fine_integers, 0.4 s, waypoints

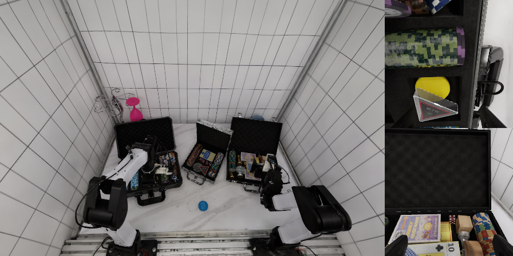R 364 -337 109, 95 -24 -21, -23 -97 4, 93. L 282 253 92, -1 0 -100, -98 -18 1, 69. Camera -100 76 877, 68 -3 -73, -2 -100 2
36407,-33681,10946,23036,-2357,18481,9260,28250,25343,9173,24095,-20150,-122,6896

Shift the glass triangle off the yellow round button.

36407,-33680,10954,23034,-2359,18484,9260,29448,28463,10405,22999,-21408,-34,6998
